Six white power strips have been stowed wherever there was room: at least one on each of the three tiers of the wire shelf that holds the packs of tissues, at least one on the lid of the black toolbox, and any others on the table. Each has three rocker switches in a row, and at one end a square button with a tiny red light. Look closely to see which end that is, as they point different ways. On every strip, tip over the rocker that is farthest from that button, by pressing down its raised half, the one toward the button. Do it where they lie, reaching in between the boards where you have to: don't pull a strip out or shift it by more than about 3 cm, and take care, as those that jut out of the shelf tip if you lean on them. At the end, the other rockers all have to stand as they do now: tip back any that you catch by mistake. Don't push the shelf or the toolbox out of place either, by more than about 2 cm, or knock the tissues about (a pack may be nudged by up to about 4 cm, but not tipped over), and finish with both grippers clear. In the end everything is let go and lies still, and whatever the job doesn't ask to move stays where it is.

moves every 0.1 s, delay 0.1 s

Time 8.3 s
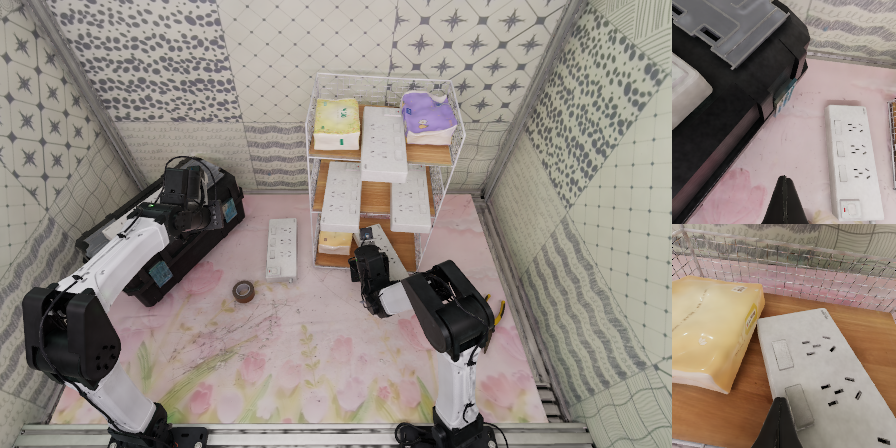C551 R517709393498548588599488508000 L416670398503574567599490507000

R489470486509497494500 L469468482503500504500
R489456491513498496500 L467468482503501504500
R488446490516497497500 L461468479502501504500
R487442498518498500500 L468471483503501503500
R489441498518498500500 L468473483503501504500
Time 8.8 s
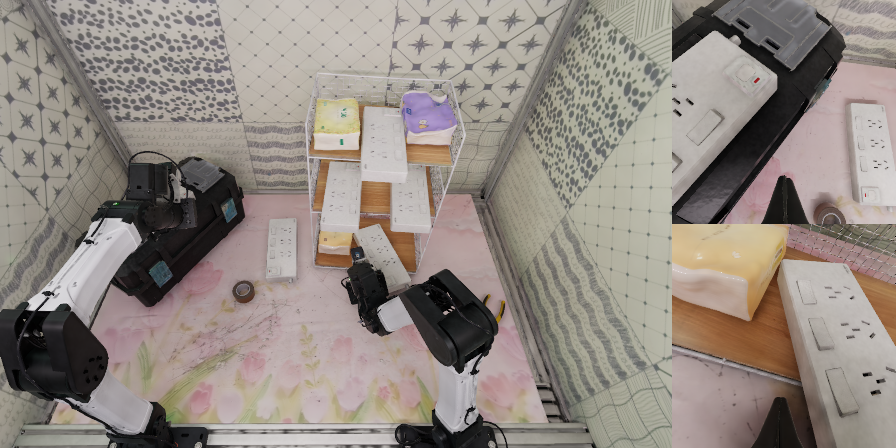C551 R516714380499555583596476516000 L402662393498573568599493510000

R491442496517498499500 L467477483502502504500
R491442492516497498500 L461479482502501504500
R490443497516498499500 L466479484503501504500
R492444501516498500500 L474483486503502504500
R494446503515499501500 L480487489503503503500
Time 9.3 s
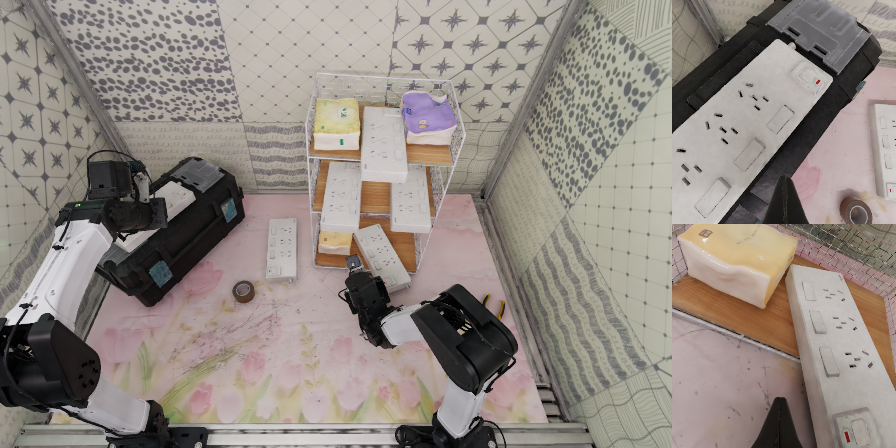C551 R516710373500554584592468521000 L390658389495574567599496512000

R495447503515499501500 L480490490503503503500
R493446505515499502500 L481491491503502503500
R492449506515499503500 L485492491503502503500
R492451507515499504500 L489493492503502502500
R492453507515500504500 L490494492503502502500
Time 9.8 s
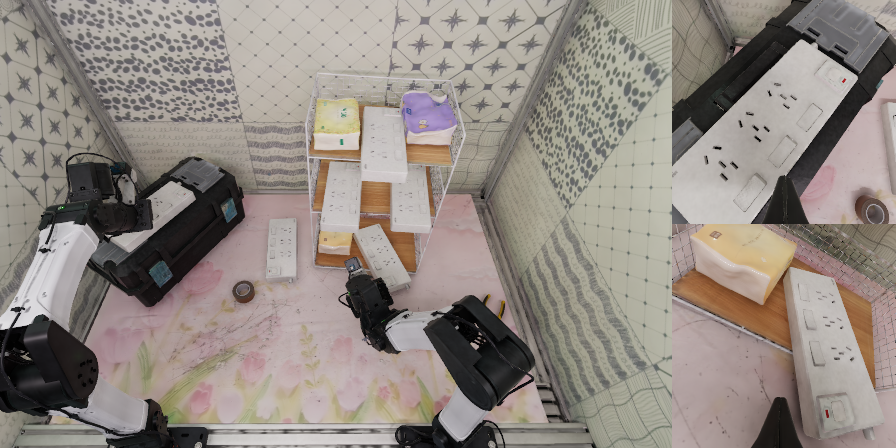C551 R517706369501554584590463523000 L383658387494574567599497512000

R492452508515500505500 L490494492503502502500
R491451508515500505500 L490495492503502502500
R491451509515500506500 L490494492504501503500
R491452510515500506500 L492493493504501503500
R491455511515500506500 L495492495504501502500
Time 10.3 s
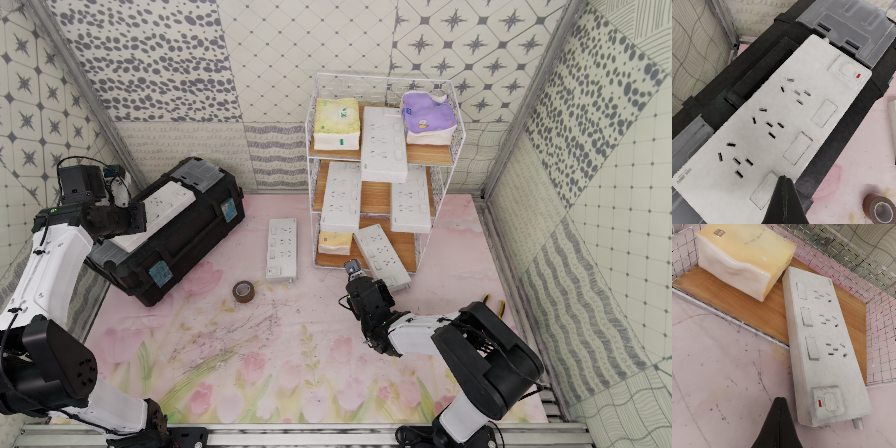C551 R517705368502554584589460524000 L380660386494574567599498512000

R490456512515500507500 L496490496504501502500
R490456513515500507500 L497490496504501502500
R489455513515500508500 L497490496504501502500
R489455513515500508500 L497490496504501502500
R489458513514500508500 L497491497504501502500
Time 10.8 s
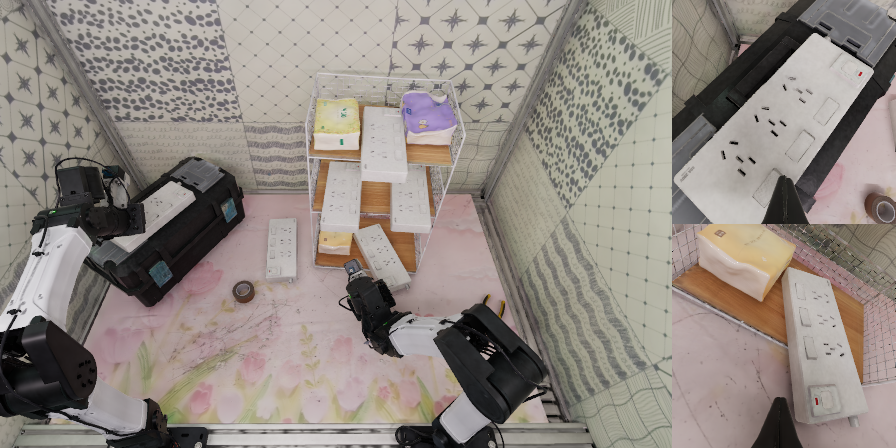C551 R517702367502552585588459523000 L379659386494573568599498511000

R491466512512500507500 L499495498
R492476511509501506500
R494484508507500504500
R496490505504500503500 L500502500
R498495503
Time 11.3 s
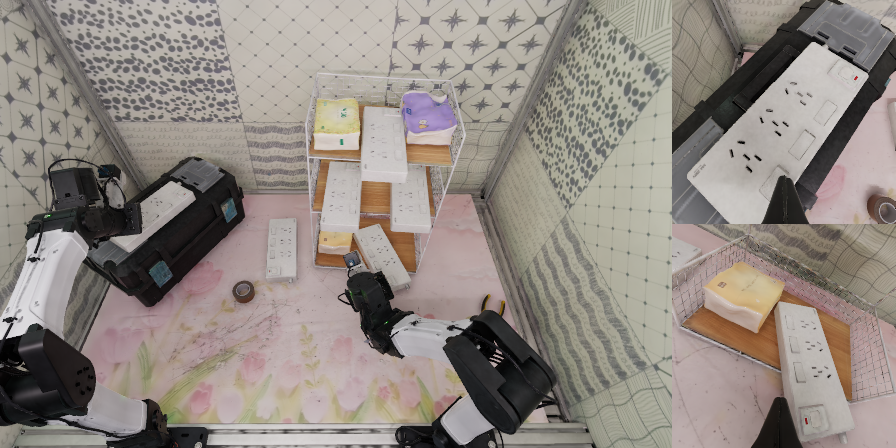C551 R515694370499543590591462519000 L379657385493571570599499510000

hold
hold
hold
R500502499
R500502499
R500502499
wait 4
R503494494499499497500 L498506505
R505487489499498494500 L496512510
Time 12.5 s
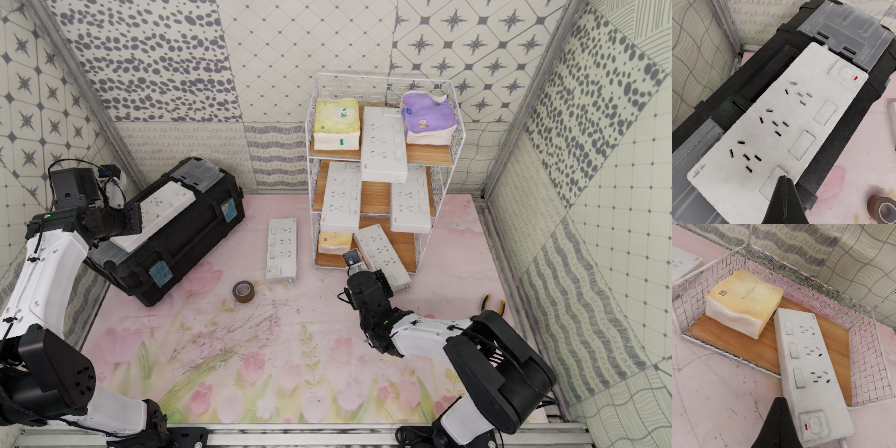C551 R515693371499543590591462519000 L379657385493571570599499510000

R508476486499496490500 L496516509
R510470485499495486500 L497520508
R512469489497495483500 L499520505
R512469492496495481500 L500517505
R511470494495495479500 L500518504
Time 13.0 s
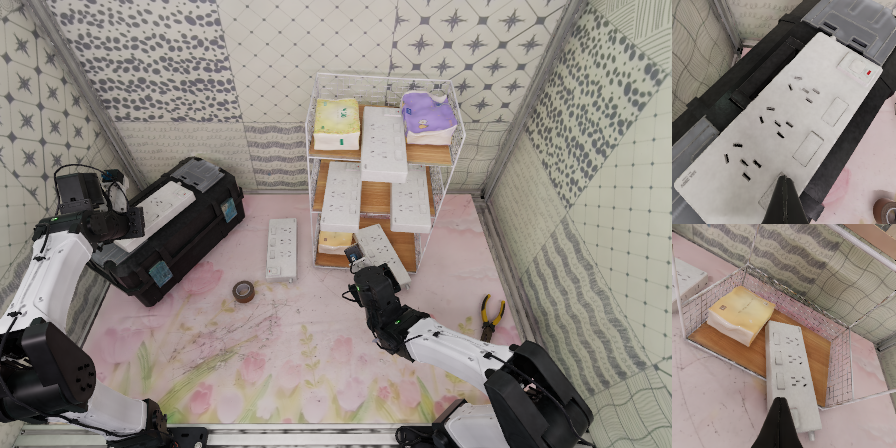C551 R517677367497539592586454522000 L378663386493572569599499511000

R511472495494495478500 L500519503
R510472495494495478500 L500518503
R509472496494495478500 L500521500
R509471498494495478500 L500526497497500500500
R508471501494495479500 L500532494495500499500
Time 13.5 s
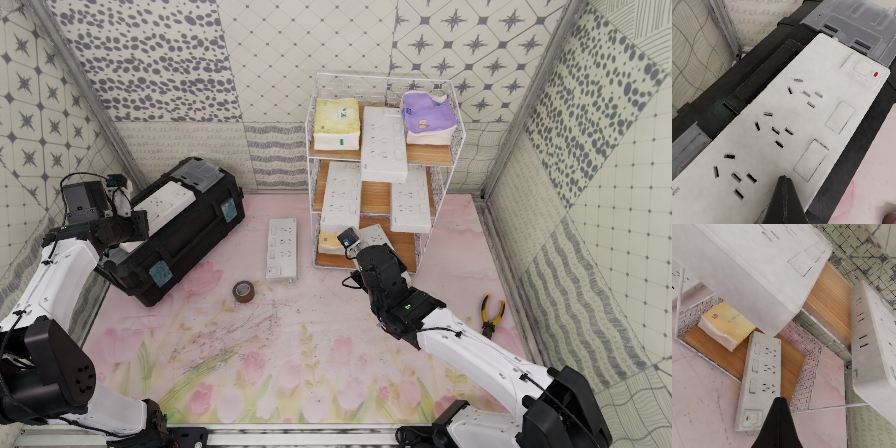C551 R517661367498541591573438529000 L378665389493567574599499510000

R507471505495496479500 L501532493492500499500
R506473508495496479500 L501532491490500498500
R501479511494496478500 L502510490489500498500
R496484512493496478500 L502489490489500498500
R489488512493496479500 L501474490489500498540
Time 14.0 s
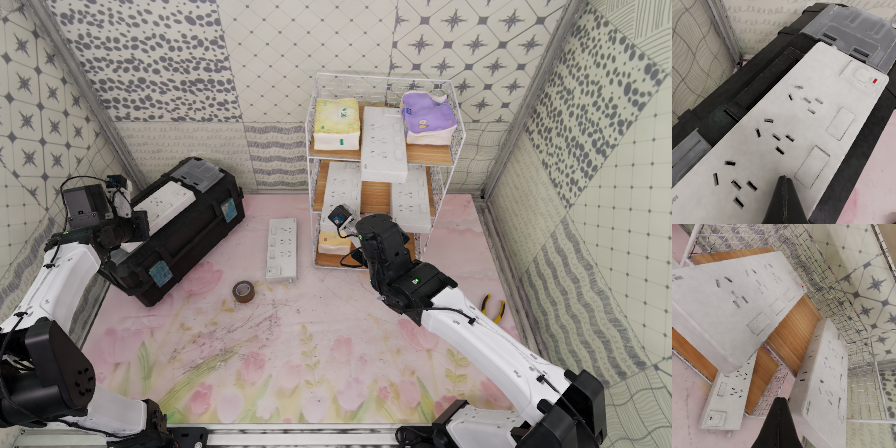C551 R516643371500540591558426533000 L378665389493567574600499510000

R484490510494496479500 L501461494493500499540
R481496510494497481500 L512471491494500500540
R478500509495496482500 L523489488493500499540
R483506512495497483500 L534501485492499499540
R488510514496498485500 L538496485494499499530
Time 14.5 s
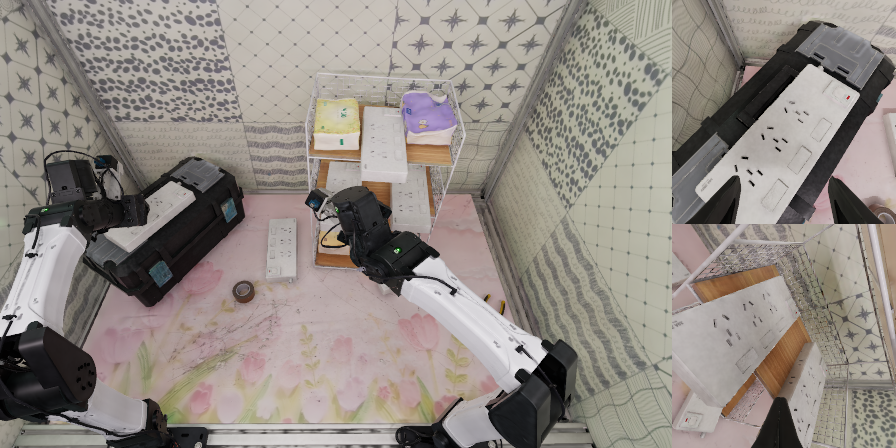C551 R508636376502543590543418538000 L382653388495570571600499508080

R492511514496499487500 L532489486497498500513
R495510509497499490500 L517487488499496500506
R497510509497499492500 L512487491500496500500
R499510509498500492500 L512487492501496500500
R498510511498500493500 L515485493501497500500
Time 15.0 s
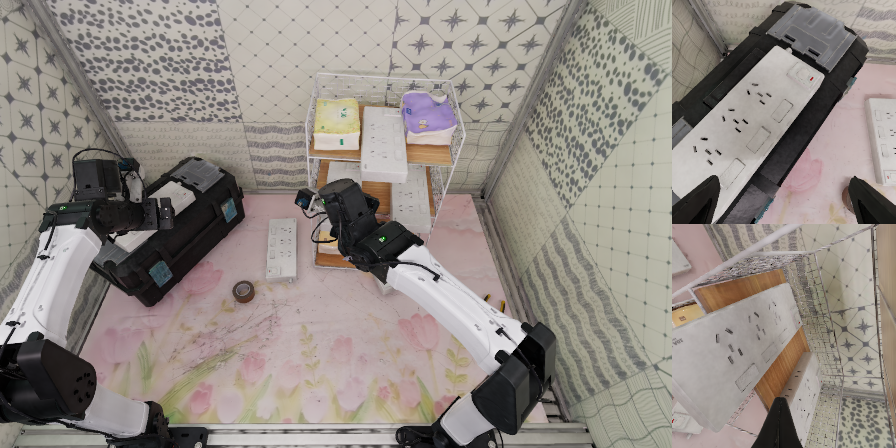C551 R505637380503544590534415540000 L392653384495573568600499508092

R498511511498500493500 L514484493502498500500
R499510510498500494500 L510485494502497501500
R499508510499500495500 L509486494502497501500
R500507510499500496500 L509486495
R500507511499500496500 L509486495
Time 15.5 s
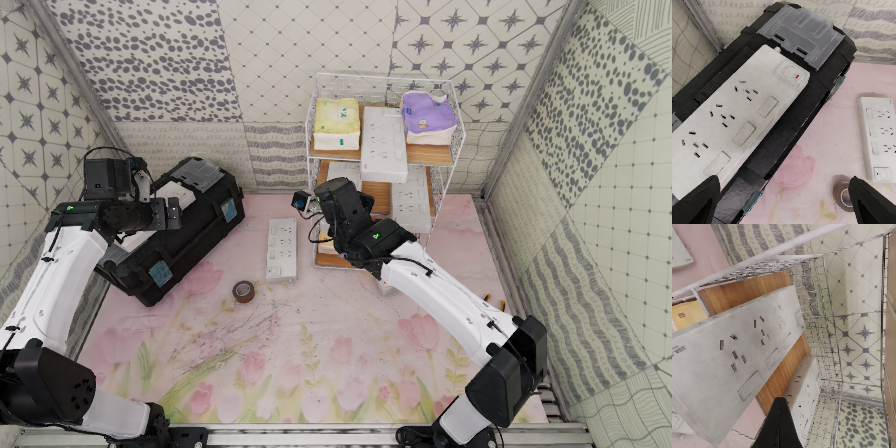C551 R504639381504545589529414542000 L396651383495573568600499508092

R500506511499500497500 L508486495
R500506510 L505487496
R500505508 L503488496
R499505507 L502488497
R499505507 L502488497
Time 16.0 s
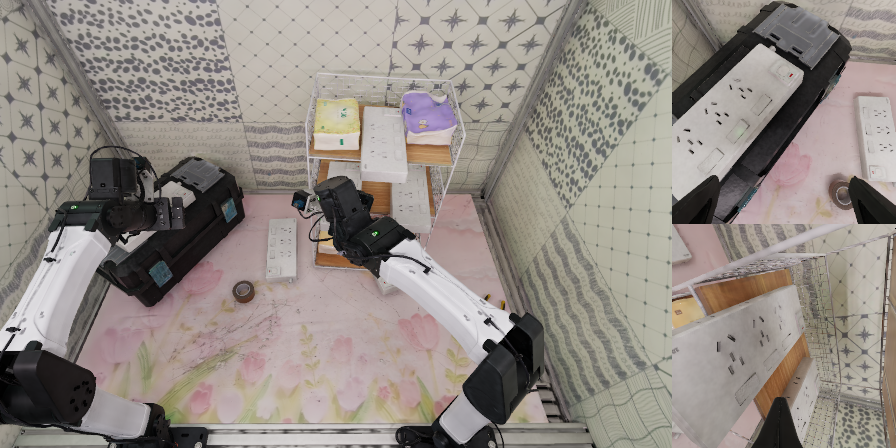C551 R504639382505545589527413542000 L398651383495573568600499509092

R499506507 L502488497
R499506506 L502488497
R499504504 L502489497
R499501502 L500493498
L500498499
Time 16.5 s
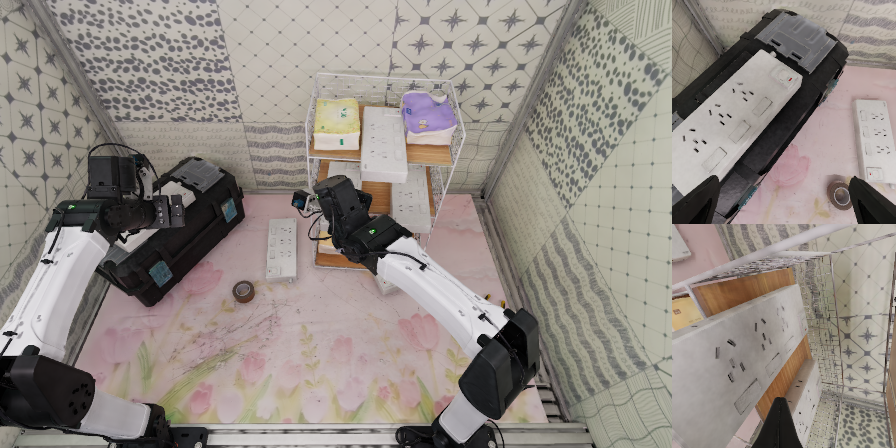C551 R504641384506546589526414543000 L399647382494571570599499510092

hold
L500503500
L500502501
L500502501
L500502501
L500502501
L500502501
L500502501
L500502501
R501506508 L500502501
R503512517 L500502501
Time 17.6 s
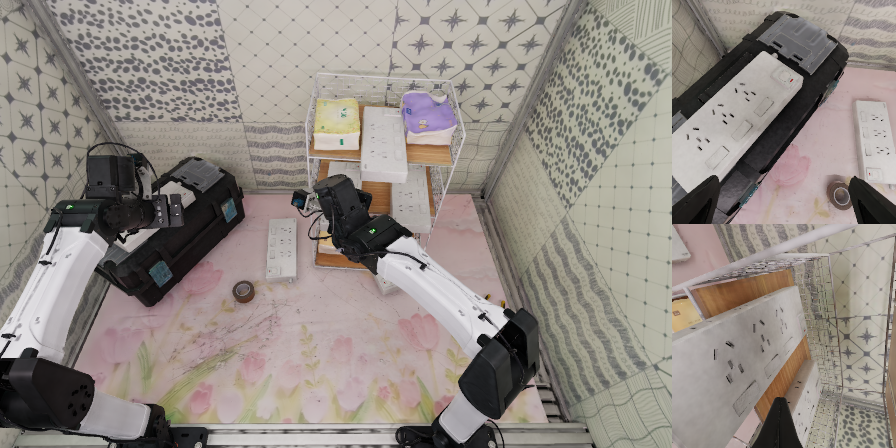C551 R504641385505545589527414543000 L398647382493571570599499511092

R502517516 L500502501
R500518509 L500502501
R497519501 L500502501
R497520498 L500502501
R498521497 L500502501
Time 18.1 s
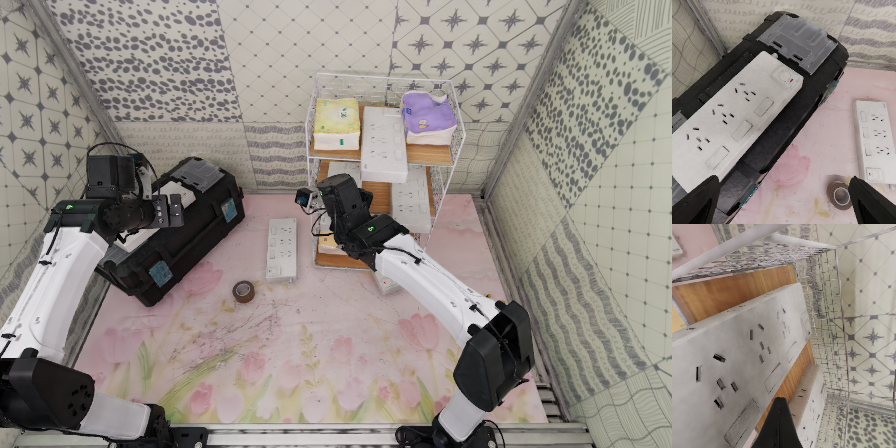C551 R505646389506545589527414542000 L398647382493571570599499511092

R498521497
R499515497
R499510496
R500509495
R501509494
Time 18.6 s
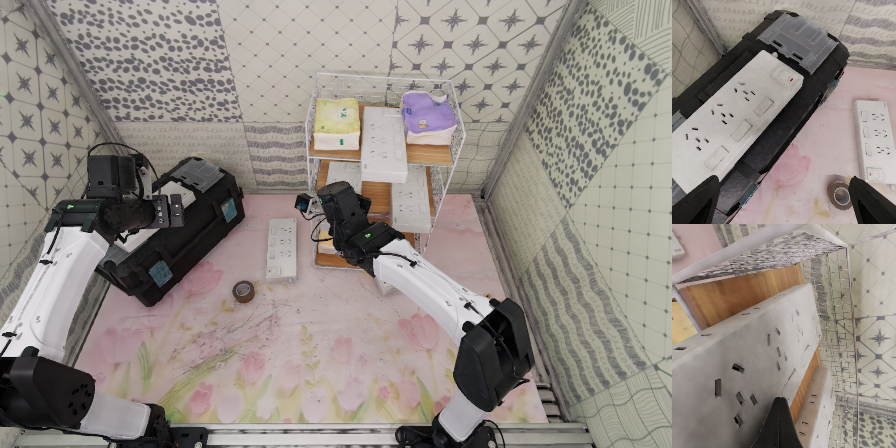C551 R504649390506544590528413541000 L398647382493572570599499511092

R501509494
R501509494
R501509494498500498500
R501509494497500498500
R502508494497500497500
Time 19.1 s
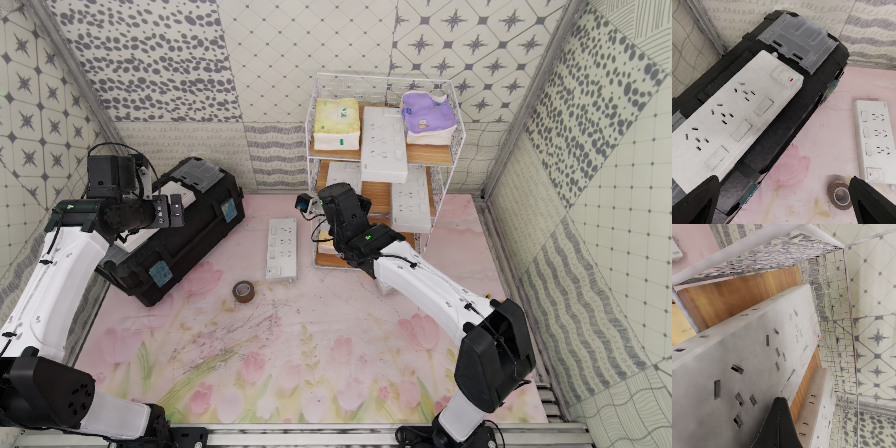C551 R504649390505543590529413539000 L398647382493572570599499511092

R503508495497500497500
R503491496500500497500
R502474497503500497500
R500467490505500497500
R499460484508501499500
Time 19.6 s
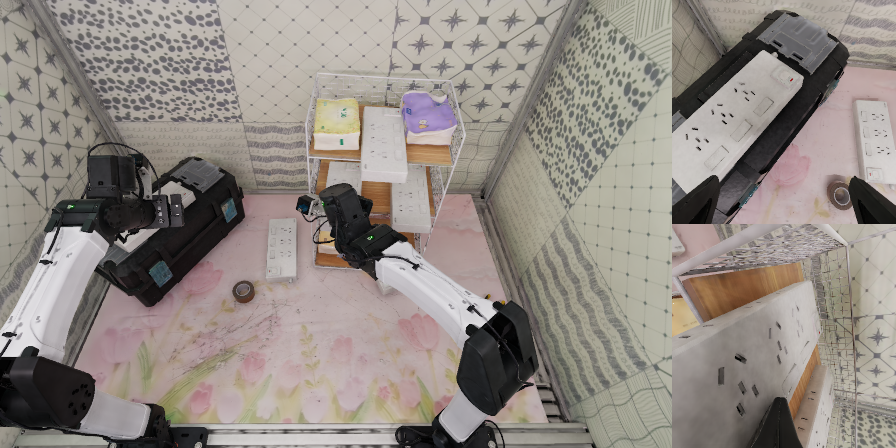C551 R505649388506545589525413542000 L398647382493572570599499511092

R508458476508502502500
R520457472508503504500
R534461475506504504500
R539466479504505504500
R539471484503505504500
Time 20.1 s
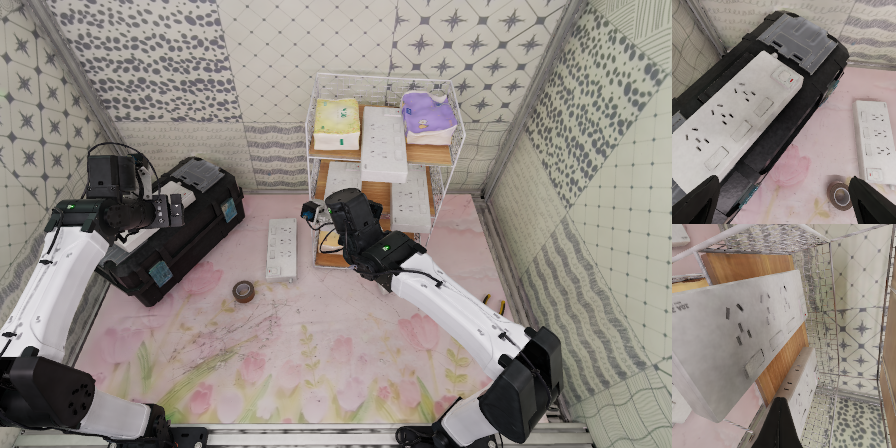C551 R512639377507543590524411540000 L398647382493571570599499511092

R541480486501505503500
R541486484501503503500
R539489483501502503500
R539492490501501504500
R538494498502501504500
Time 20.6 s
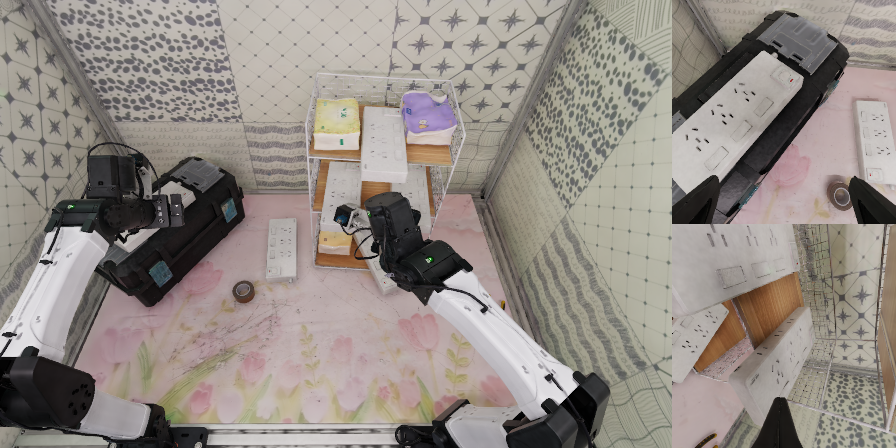C551 R530638369512546588527413542000 L398647382493571570599499511092

R532501513502501503500
R523505523502500503500
R513502528504498503500
R506494533506498504500
R502488534507498504500
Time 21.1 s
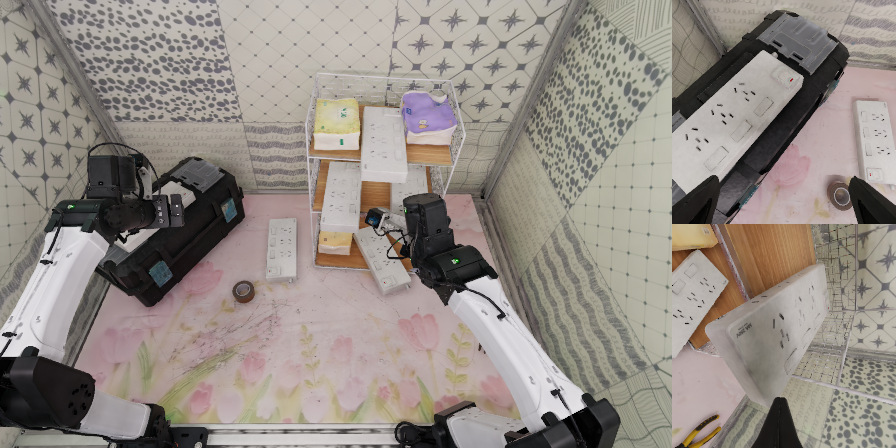C551 R543646373516553583529417547000 L398647382493571570599499511092

R500482533508498504500
R499476530509498504500
R499474527509499504500
R499474524510499503500
R500474523510499503500
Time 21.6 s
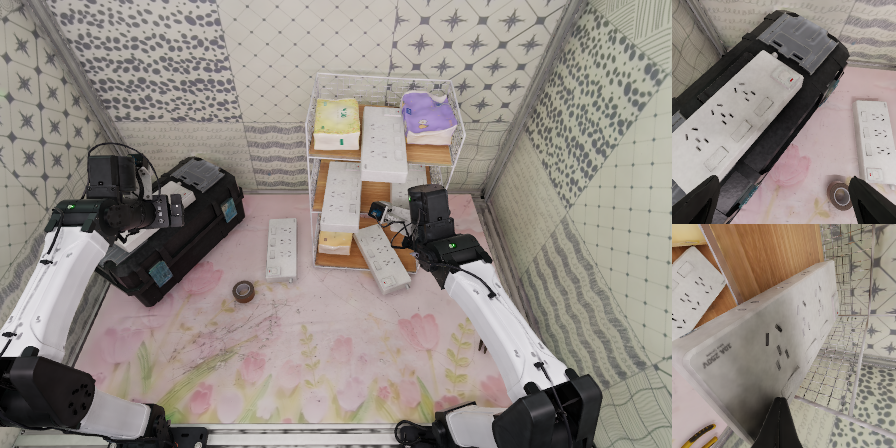C551 R544648379515555582529418549000 L398647382493571570599499511092

R501474522510500503500
R501474523509500503500
R500475523509500503500
R500475520509500503500
R499475516510500502500
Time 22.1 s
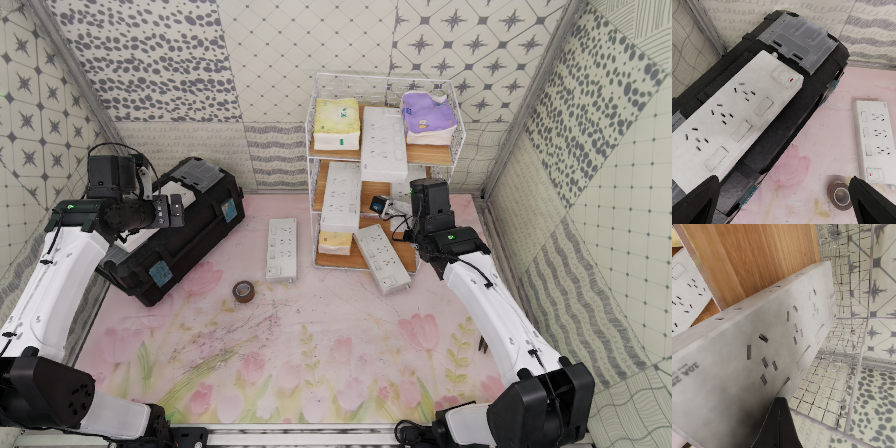C551 R545648383515555582530418549000 L398647382493571570599499511092

R499476514510500502500
R499476514510500502500
R499476514510500502500
R499476514510500502500
R499477512509500502500
R499481510507500502500
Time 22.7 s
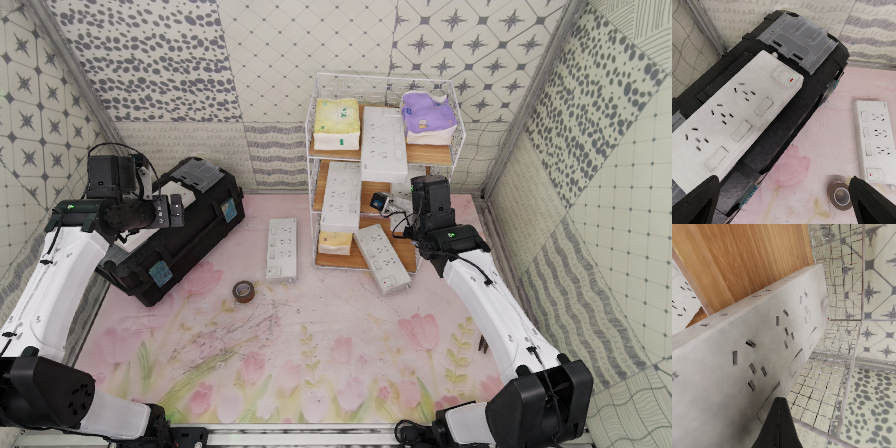C551 R545645385515552584530417546000 L398647382493571570599499511092

R499488506505500502500
R499495503
hold
R500502499
R500503499
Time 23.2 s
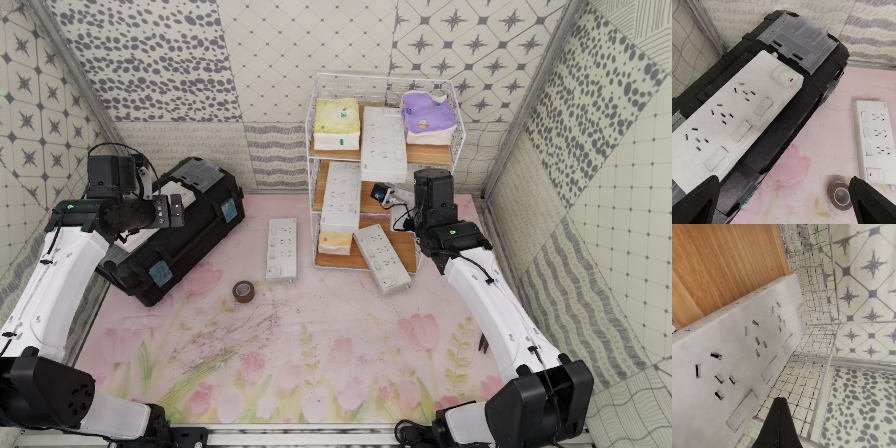C551 R545641387514548587532415542000 L398647382493571570599499511092

R500503499
R501503499
R501503499
R501503499
R500503499
R500503499
R500503499
R500504501
R499506503
R499510503
R499514503
R500516502
R499514502
R500513502
R500512503
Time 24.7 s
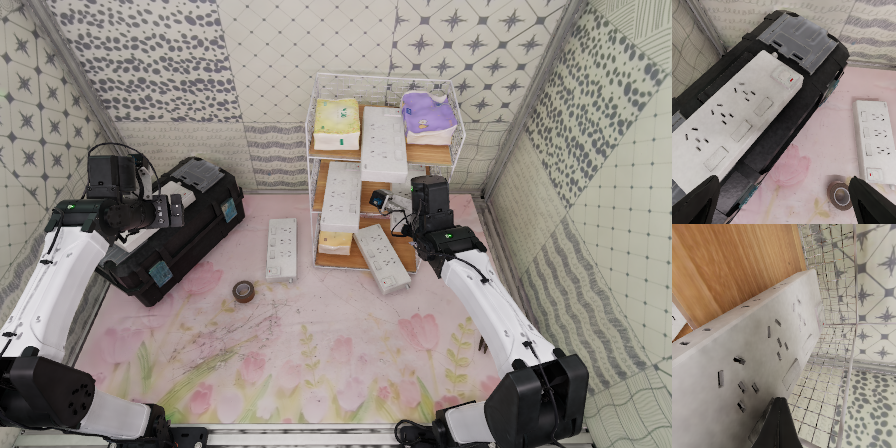C551 R544648387514549586531415543000 L398647382493571570599499511092

R500510501
R500509499
R501509497
R501508496497500499500
R501509495497500499500
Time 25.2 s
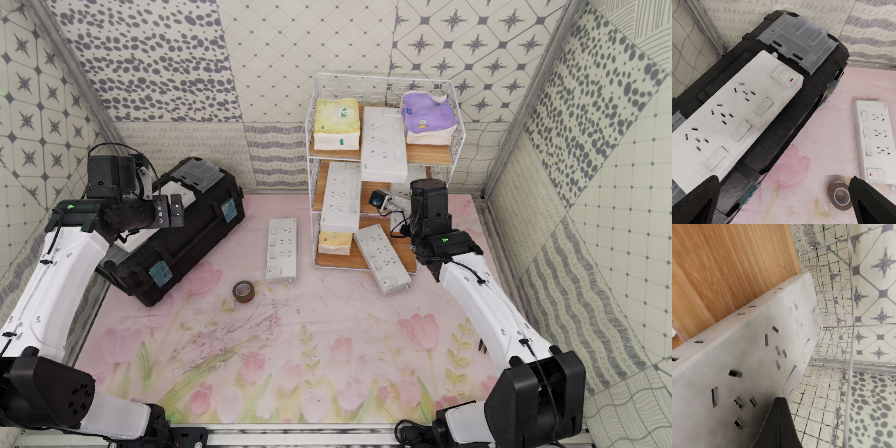C551 R544648389514546588532414540000 L398647382493571570599499511092

R501509495497500499500
R501509495496500499500
R501508496496500499500
R501508496496500499500
R501508496496500499500
R501493495499500498500
R501478495502500498500
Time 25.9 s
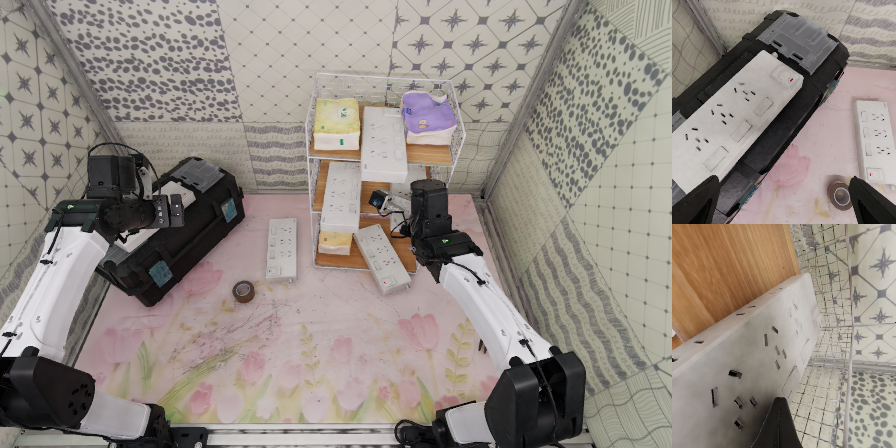C551 R544648388514545588532414539000 L398647382493571570599499511092

R501471496505500498500
R499466498507500498500
R495467486509498499500
R492467473509497499500
R492468472510497500500
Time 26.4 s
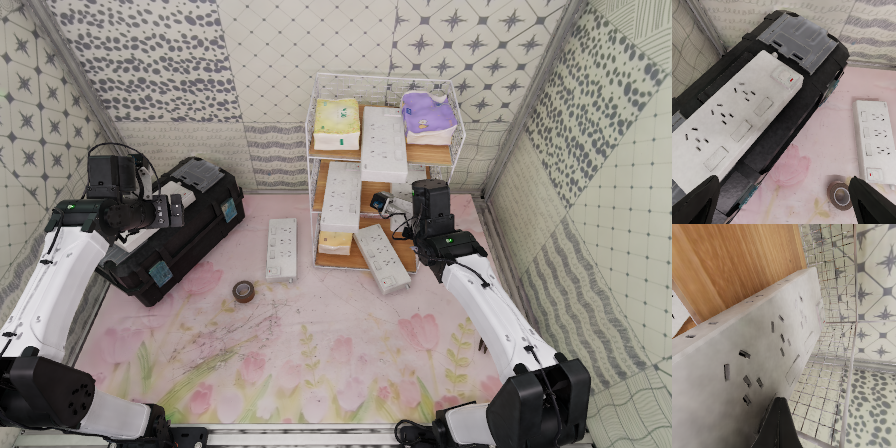C551 R545647383514548586530415543000 L398647382493571570599499511092

R489465470510496500500
R488464472509496500500
R489469478508497500500
R489455485508496501500
R489442492507496501500
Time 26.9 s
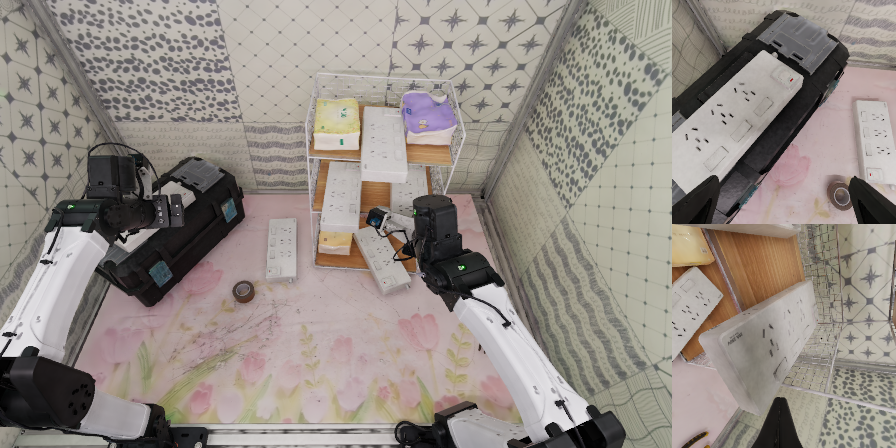C551 R541641371508547588526414543000 L398647382493571570599499511093

R485423499508495502500
R482412503509493502500
R486438503507495501500
R491467502504496500500
R493489500502497500500
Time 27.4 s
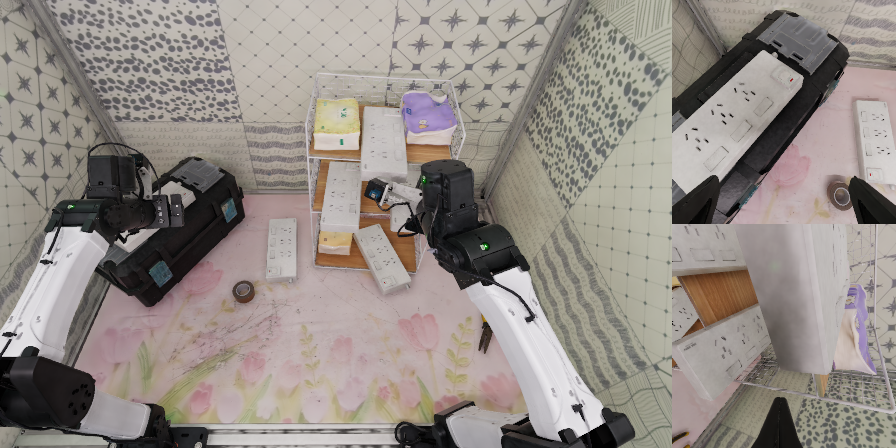C551 R537619370504543590526413541000 L398647382493571570599499511093

R493488503504497500500
R493482505507498501500
R493480506508498502500
R494480506508498502500
R496480506508499502500
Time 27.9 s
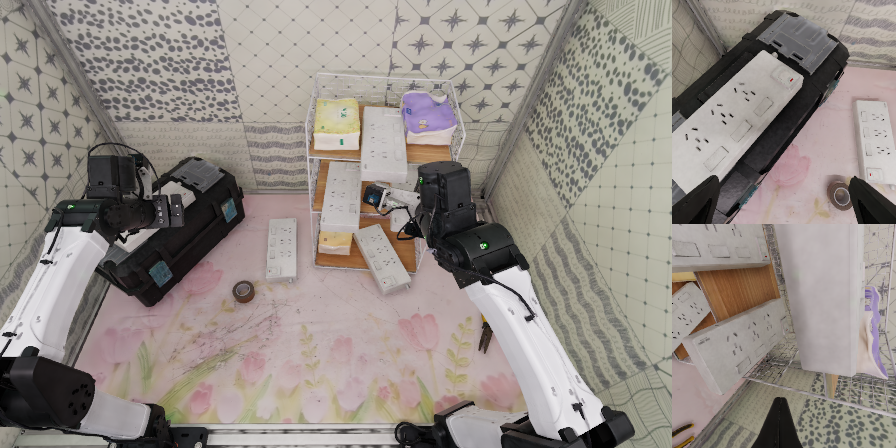C551 R537621370503546589523413544000 L398648382493571570599499511093

R497483504507499502500
R498488503504500502500
R499495501
hold
hold
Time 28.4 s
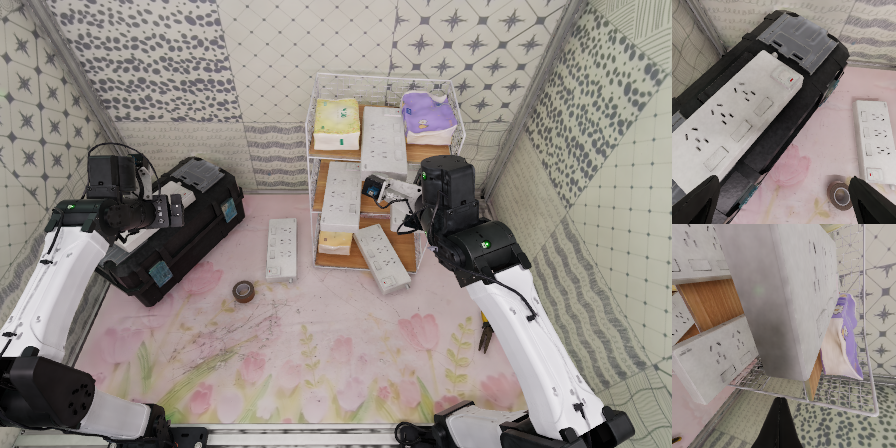C551 R536616371502540592525411538000 L398648382493571570599499511093

R500503500
R500503499
R501503500
R501503500
R501503500
R501503500
R501502500
R501502499
R507489501500498500500
R514474502500496500500
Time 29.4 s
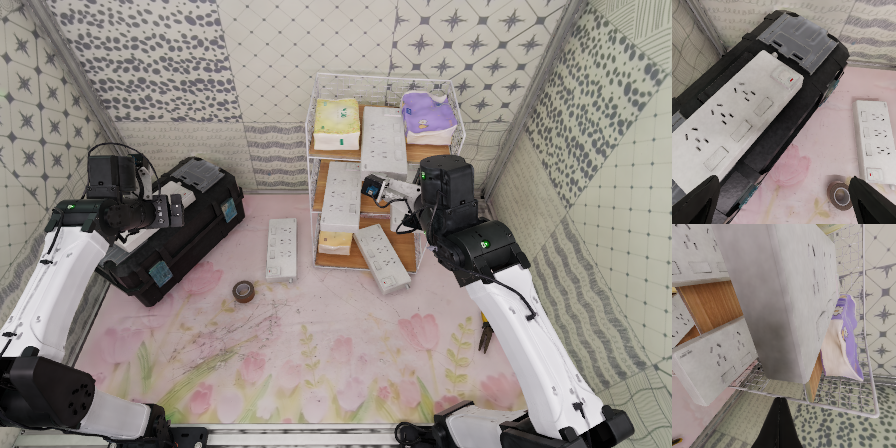C551 R535616371501541591525411539000 L398648382493571570599499511093

R512462506500494499500
R507459508500492498500
R489473513497490497500
R480488517495490497500
R481501514494492496500
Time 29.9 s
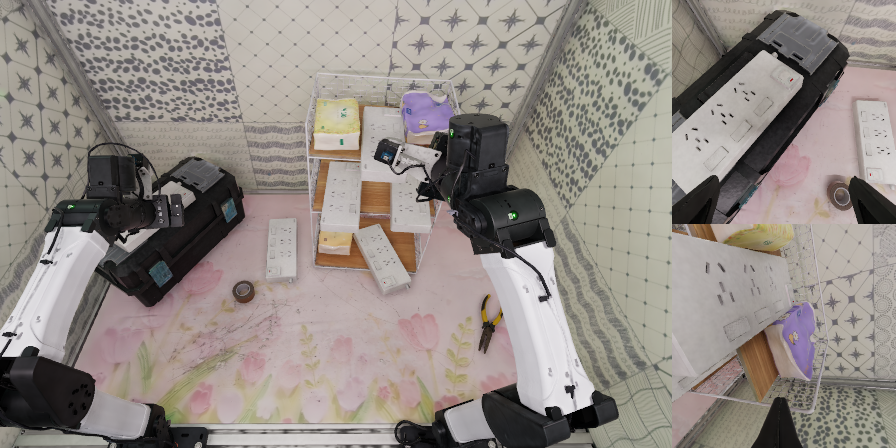C551 R537598377496536593526410536000 L398648382493571570599499511093

R482508511494493496500
R482507506496494497500
R482502506498494498500
R484501506499495498500
R487501506499496498500
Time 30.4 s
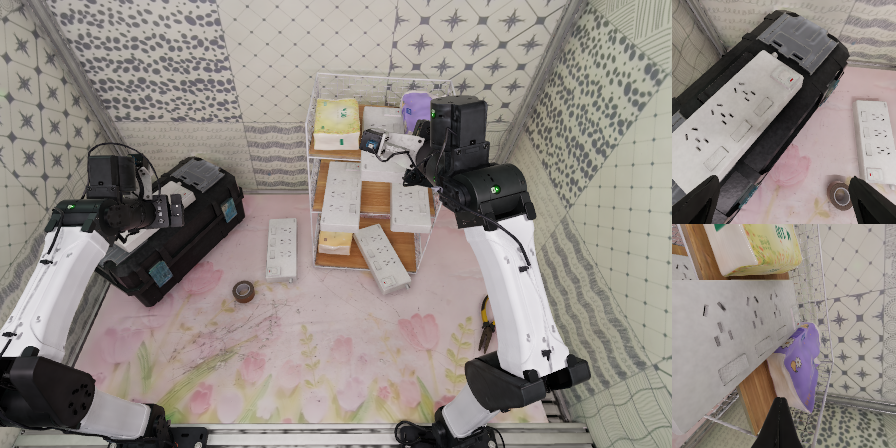C551 R531599382491540591523411541000 L398648382493571570599499511093

R488502504499496498500
R490502504499497498500
R490502503499497498500
R490501504500497498500
R492502503500497498500
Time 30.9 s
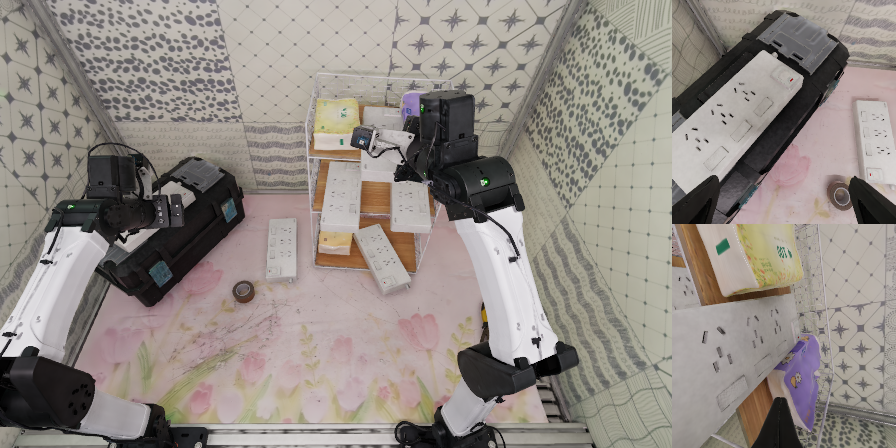C551 R527599384489540591521412542000 L398648382493571570599499511093

R495501502
R497500501
R497500501
R497500501
R497500501
R497500501
R497500501
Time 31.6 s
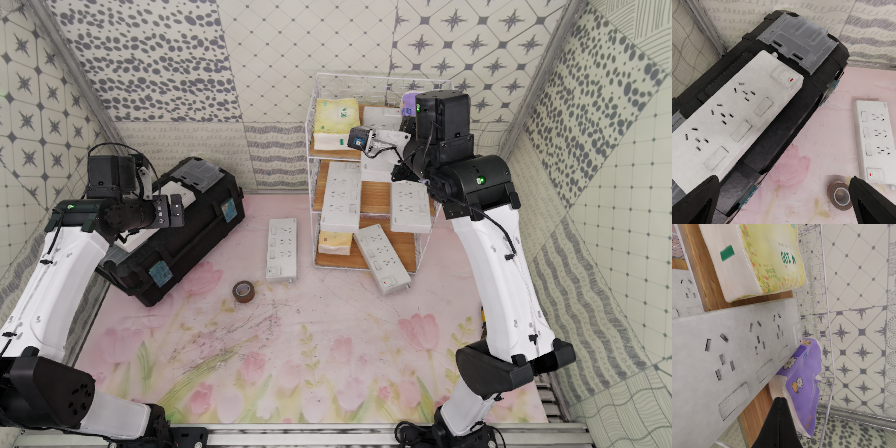C551 R526600385488541591520412542000 L398648382493571570599499511093

R498499500
hold
hold
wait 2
R498505504498501500500
R495512507496501500500
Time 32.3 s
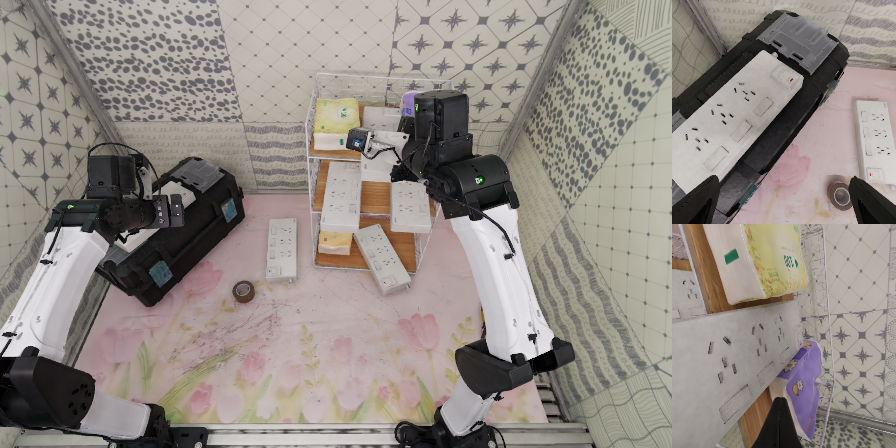C551 R526600385487540591519411542000 L398648382493571570599499511093

R496517506494501499500
R499521503491501499500
R502520500492502499500
R503519498493502500500
R504522497494502500500
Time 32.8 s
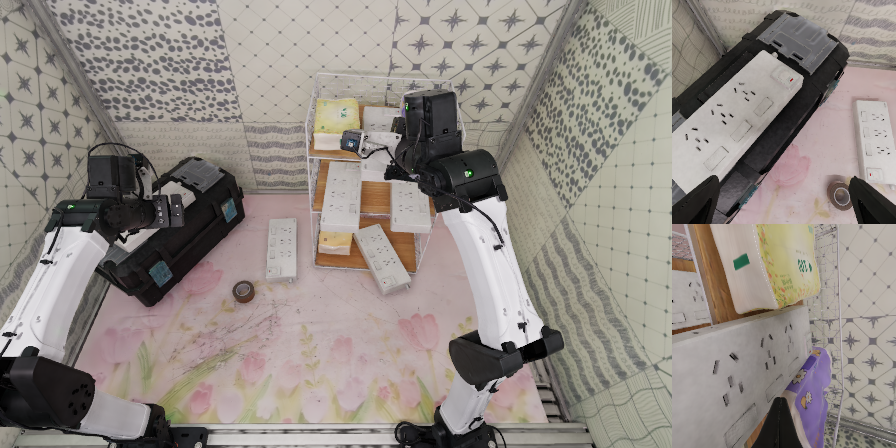C551 R524604387487545588517413547000 L398648382493571570599499511093

R504525496495502500500
R505513495
R505508493
R505508494497501501500
R504508495497501501500
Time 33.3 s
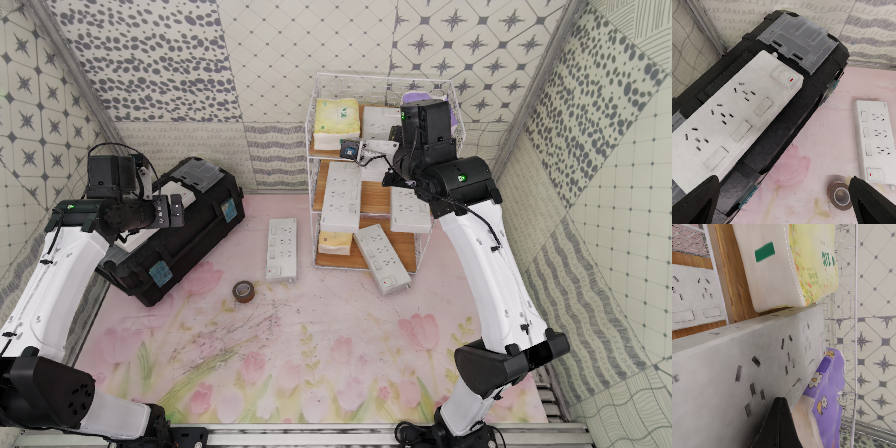C551 R523608388488546588517414548000 L398648382493571570599499511093

R505508495497501501500
R504508494496501501500
R504508494496501501500
R502508495496501500500
R502507495496501500500
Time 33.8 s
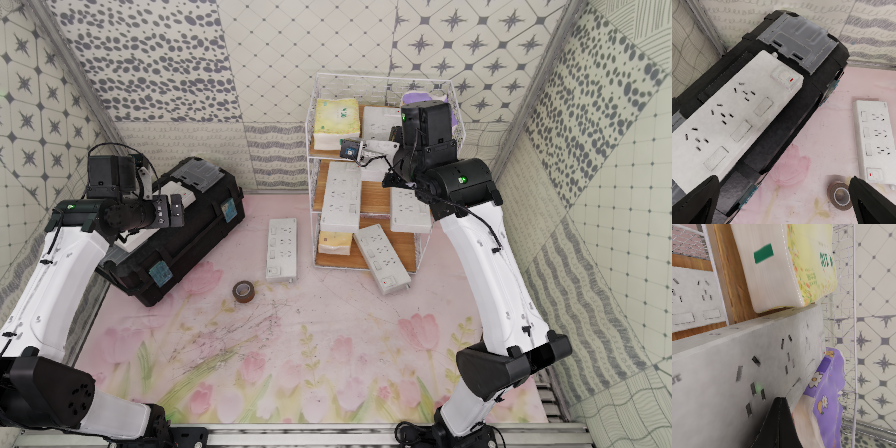C551 R523608387487546588518414547000 L398648382493571570599499511093

R502507497497500499500
R502491497500500499500
R502474497504500499500
R501467498507500500500
R500464503512500501500
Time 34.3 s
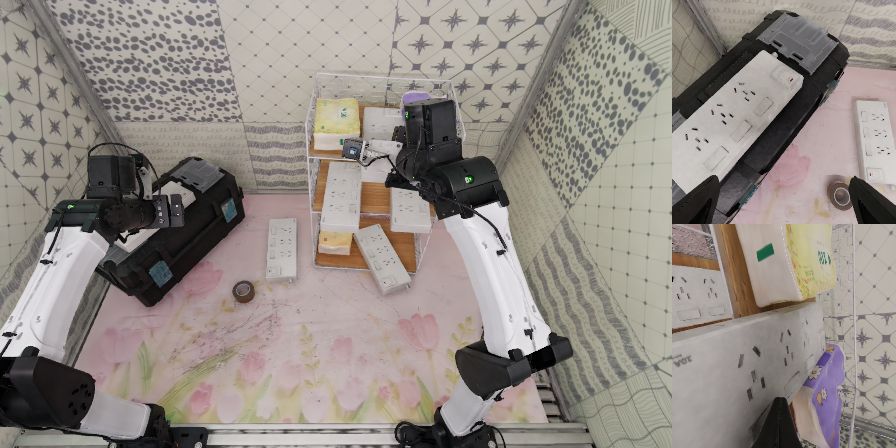C551 R524604385487546588519414547000 L398648382493571570599499511093

R501474492510501500500
R504475479508501500500
R504473476509501500500
R507466467510501501540
R509468464509502501540
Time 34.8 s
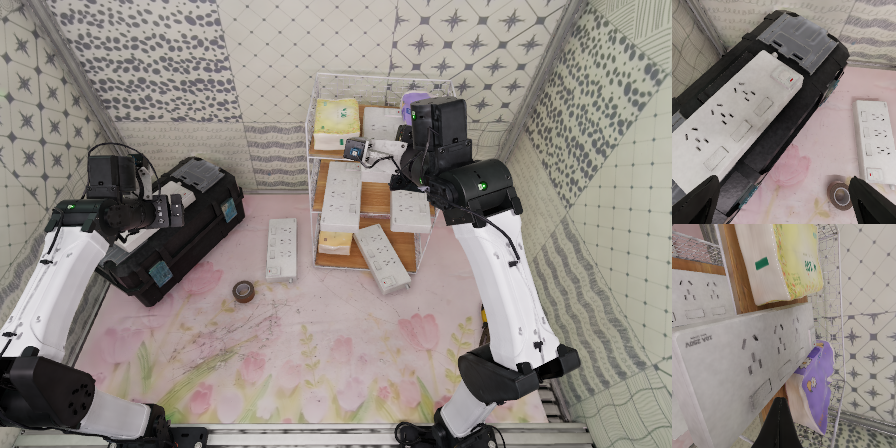C551 R525600377486544589518413546014 L398648382493571570599499511093

R508472464507502501540
R506478475506503501540
R506481481506503500540
R506482485506503501527
R506480485507503501511
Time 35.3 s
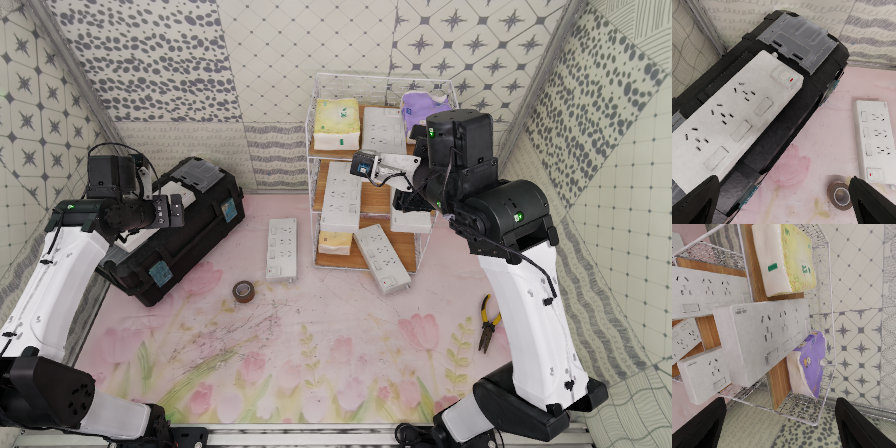C551 R526597365485544589517413546089 L398648382493571570599499511093

R506478485507503502500
R506478487508503502500
R505479491507503502500
R505479493508503502500
R504479494508503502500
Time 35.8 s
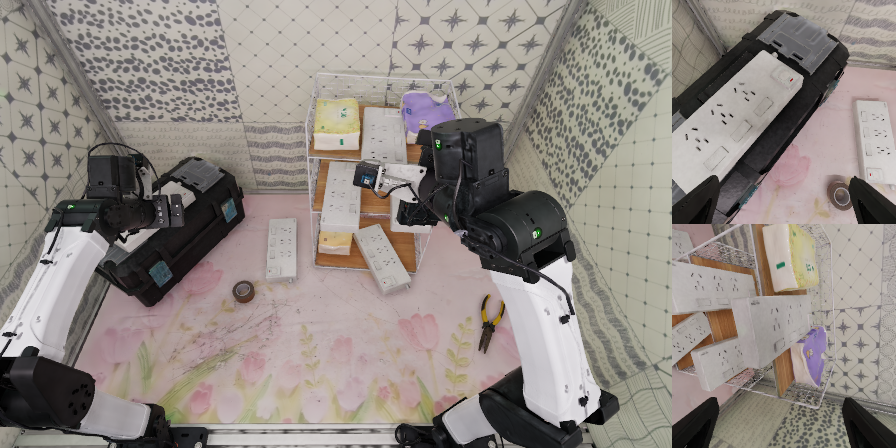C551 R527596359486545588516413546092 L398648382493571570599499511093

R504478494508503502500
R504478494508503503500
R504479497508503503500
R503480500508503503500
R503480501508502503500
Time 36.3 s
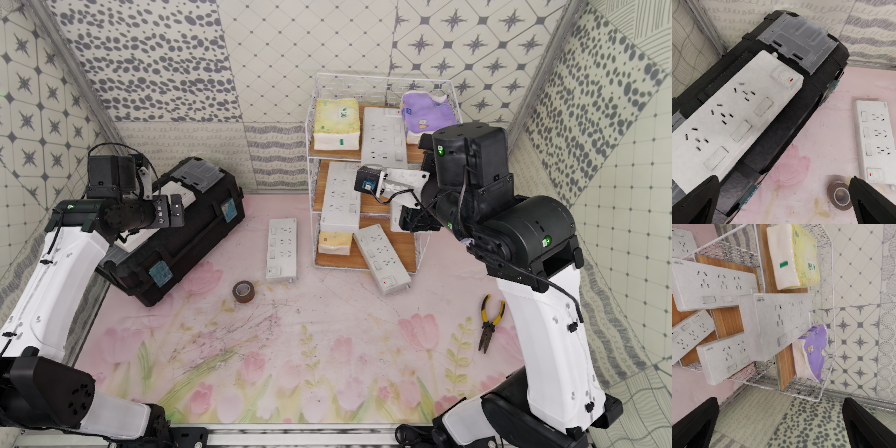C551 R528595356487545588516413546092 L398648382493571570599499511093

R502480502508502503500
R502480503508502503500
R501479503508502503500
R501481503508502503500
R500485504507501502500
